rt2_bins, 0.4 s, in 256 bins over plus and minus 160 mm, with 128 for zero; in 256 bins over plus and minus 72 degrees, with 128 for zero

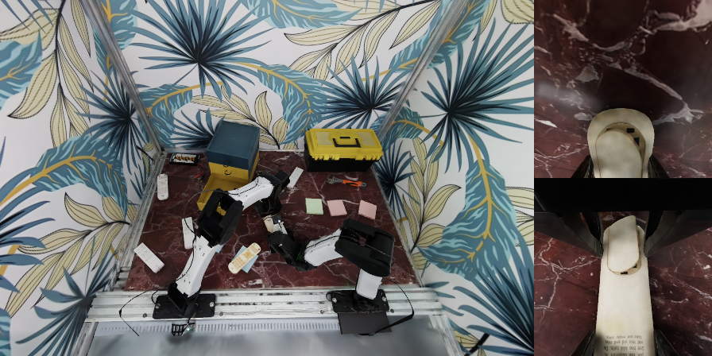R 263 -15 15, 75 25 -61, 33 -95 1, 43. L 340 12 26, 0 -2 -100, 33 -94 2, 39. Camera -113 76 901, 60 -6 -80, -3 -100 5

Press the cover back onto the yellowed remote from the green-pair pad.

0 128 128 128 128 128 128 255 134 125 147 126 126 128 169
